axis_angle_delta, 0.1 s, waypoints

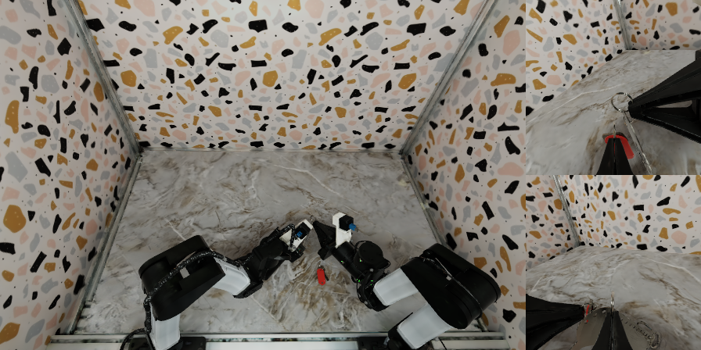R 308 -109 133, 81 58 -4, 57 -80 -18, 2. L 301 -61 129, 75 -65 -15, -66 -69 -29, 2. Camera -115 75 875, 64 -2 -77, -1 -100 2

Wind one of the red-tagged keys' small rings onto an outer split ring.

right position: 0.0 0.0 0.0; rotation: -0.67 -0.53 0.51 0.2; gripper: 0.1
left position: -0.1 0.0 -0.2; rotation: 0.66 0.46 0.59 0.7; gripper: 0.0
